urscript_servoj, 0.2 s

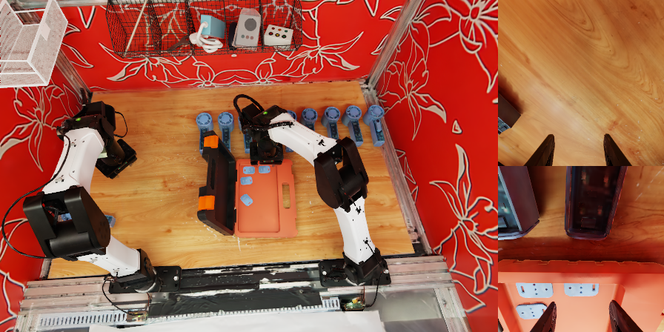R joints 36 126 103 -67 0 35, 345 -60 50, 0 0 -100, 0 -100 0, 48. L joints 10 93 76 -67 -7 -37, 303 379 122, 8 13 -99, 75 -67 -3, 47. Camera -103 5 888, 47 -1 -88, -3 -100 0
servoj([0.6224, 2.1936, 1.8034, -1.1769, -0.0072, 0.6164]) # right
rq_move(126) # right
servoj([0.1826, 1.6316, 1.3278, -1.1723, -0.1207, -0.6418]) # left
rq_move(130) # left

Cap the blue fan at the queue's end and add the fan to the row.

rq_move(125) # right
servoj([0.2694, 1.5009, 1.2355, -1.1857, -0.1553, -0.6972]) # left
